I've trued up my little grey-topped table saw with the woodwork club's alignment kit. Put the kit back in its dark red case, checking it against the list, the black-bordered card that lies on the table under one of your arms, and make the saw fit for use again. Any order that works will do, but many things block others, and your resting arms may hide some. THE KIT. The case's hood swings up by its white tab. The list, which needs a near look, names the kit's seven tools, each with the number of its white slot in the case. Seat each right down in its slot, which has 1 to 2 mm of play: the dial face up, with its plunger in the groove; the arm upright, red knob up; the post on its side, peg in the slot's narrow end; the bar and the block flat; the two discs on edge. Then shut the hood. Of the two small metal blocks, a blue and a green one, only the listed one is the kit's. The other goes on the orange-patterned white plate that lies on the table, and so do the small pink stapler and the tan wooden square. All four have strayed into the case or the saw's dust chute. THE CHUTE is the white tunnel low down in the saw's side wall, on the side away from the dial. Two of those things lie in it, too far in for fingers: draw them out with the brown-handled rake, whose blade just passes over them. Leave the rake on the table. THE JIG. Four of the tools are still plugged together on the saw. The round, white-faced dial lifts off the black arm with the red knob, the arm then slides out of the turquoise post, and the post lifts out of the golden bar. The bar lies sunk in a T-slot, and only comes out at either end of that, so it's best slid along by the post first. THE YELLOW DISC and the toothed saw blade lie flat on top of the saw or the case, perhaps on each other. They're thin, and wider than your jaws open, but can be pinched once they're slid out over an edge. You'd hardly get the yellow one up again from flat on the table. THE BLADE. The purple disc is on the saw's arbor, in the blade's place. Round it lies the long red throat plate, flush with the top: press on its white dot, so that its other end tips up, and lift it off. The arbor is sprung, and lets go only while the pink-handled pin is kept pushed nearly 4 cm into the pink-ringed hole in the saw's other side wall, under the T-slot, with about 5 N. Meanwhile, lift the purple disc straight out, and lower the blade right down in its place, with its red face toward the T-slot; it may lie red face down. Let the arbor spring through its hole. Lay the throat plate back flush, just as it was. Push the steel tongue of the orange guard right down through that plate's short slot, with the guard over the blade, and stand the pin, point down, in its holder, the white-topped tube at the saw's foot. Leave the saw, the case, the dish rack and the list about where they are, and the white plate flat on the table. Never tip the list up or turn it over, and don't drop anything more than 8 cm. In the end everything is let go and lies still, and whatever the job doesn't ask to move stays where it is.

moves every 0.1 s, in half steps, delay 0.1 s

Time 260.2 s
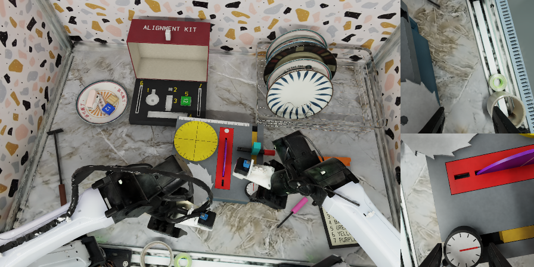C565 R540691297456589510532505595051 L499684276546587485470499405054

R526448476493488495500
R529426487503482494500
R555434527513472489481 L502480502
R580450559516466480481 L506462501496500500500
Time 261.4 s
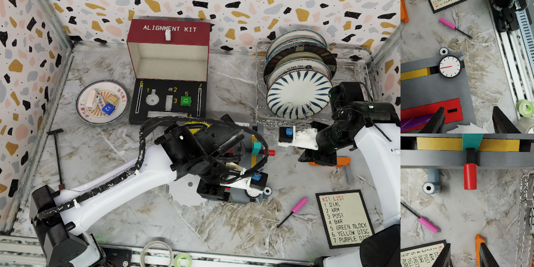C565 R574686320473596507513497599032 L528678295549586484471499404054

R527502508494494497500 L558538521496502496500
R514500501496494496500 L541534504494502499500
R508500495494494497500 L524516498
R505500493494494497500 L518504496497502494500
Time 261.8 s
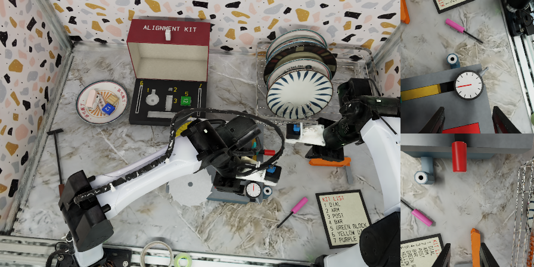C565 R578687323473596506512497599032 L535685299547586483471497404054

R505500493494494497500 L514498499497500494500
R506500495496496496500 L512498499497500494500
R504502496 L510498499497500494500
R504502496 L510498497497502494500
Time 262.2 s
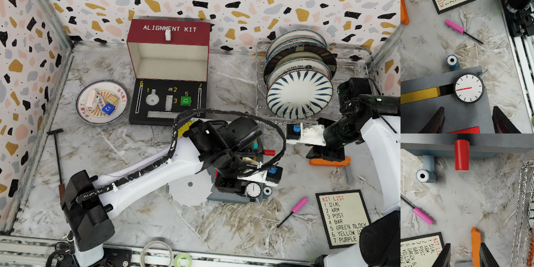C565 R578686322474596505511498599032 L536685299548586483471497404054

L508500497
L506500497
L502502498
L500504498
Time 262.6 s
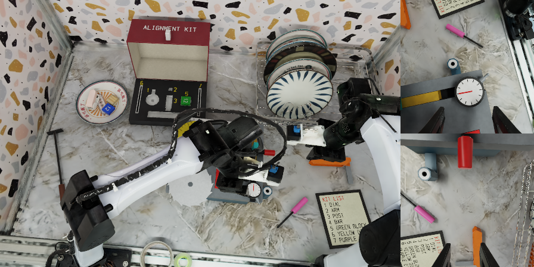C565 R579687322475597503510499599032 L537684299550585482470497405054

L500504500
L498506500
L498506500
L498504500
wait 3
L510510497502504500500
L522518494502508498500
L526526496502506498500
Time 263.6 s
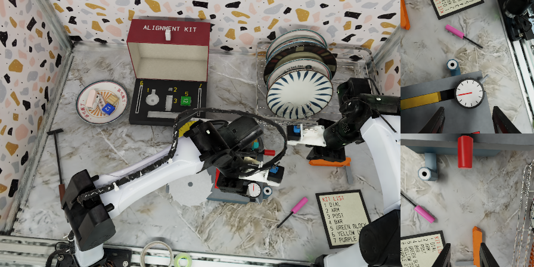C565 R579687321475597503510499599032 L538685298550585481470496405054

L526526494502504498500
L518522494
L509524491500502500500
L503518494
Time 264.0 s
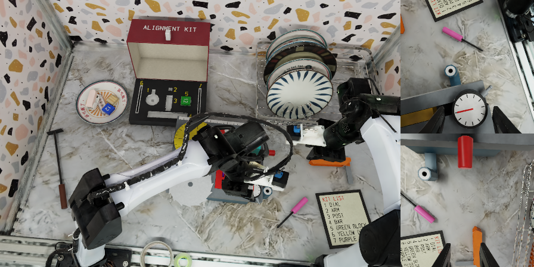C565 R579687322475597503510499599032 L541689297550584480467497406054

L502510498
L500506500
L500504500
L500504500
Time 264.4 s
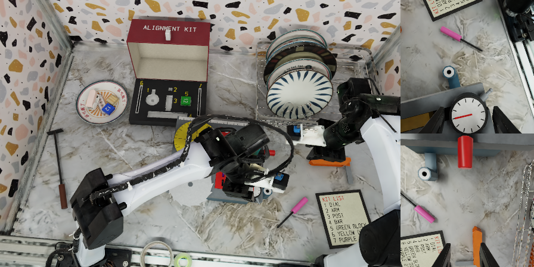C565 R579687322475597503510499599032 L542691297549584480467497406054

L498504498
L498504500
L498504500
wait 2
L500500500500500500460
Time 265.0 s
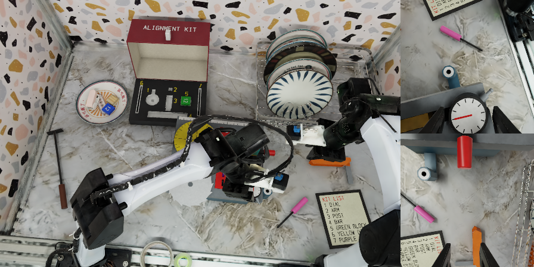C565 R579687322475597503510499599032 L542691297549585479467496406054

L500500500500500500460
L500500500500500500460
L500500500500500500460
L500500500500500500460
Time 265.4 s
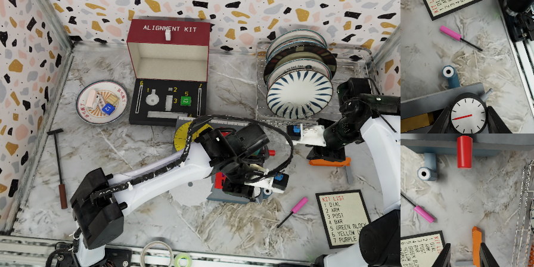C565 R579687322475597503510499599032 L542691297549585479467496406041

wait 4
L492488497498498504490
L483474493495496511490
L479448510495478511490
L477426530497464510490
L460410572501434508490
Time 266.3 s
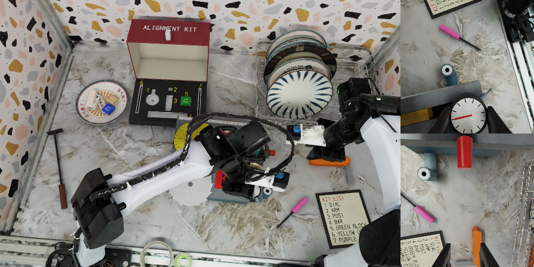C565 R579687322475597503510499599032 L541688296548585479471493405041

L443400606503410510490
L424404633503394508490
L415400642506388503490
L408412637506388501490
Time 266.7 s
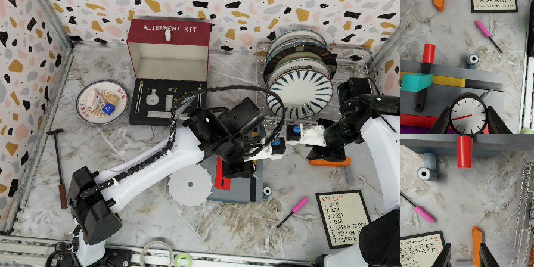C565 R579687322475597503510499599032 L536679311548588497510491401041

L404422633506388499490
R480486506502506502500 L400436632506386497490
R463474509506512501500 L394446632506386497490
R429460515510512503500 L389462631506386497490
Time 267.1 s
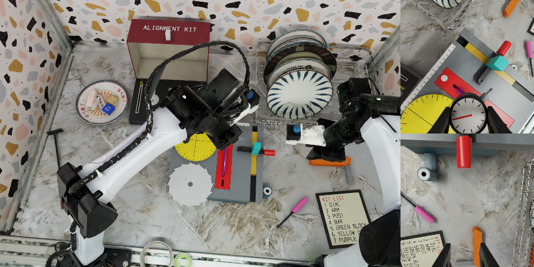C565 R579687322475597504512499599032 L524673332541589521560491420041

R399450517514508503500 L387474631506386497490
R395478516508502503500 L383500629506386499490
R409512514498502502500 L381518627504386500490
R436528508492500501500 L375530622506386499490
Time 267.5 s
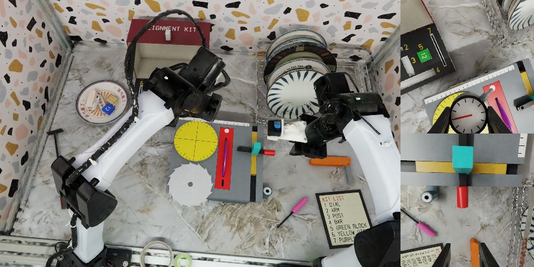C565 R565682323474596507511496599032 L509672350526588539592490463041

R452532504490498499500 L373530622512386499490
R470524503494498499500 L368540615514388501490
R480514502 L370546612518392502490
R488508503 L373558602520398504490
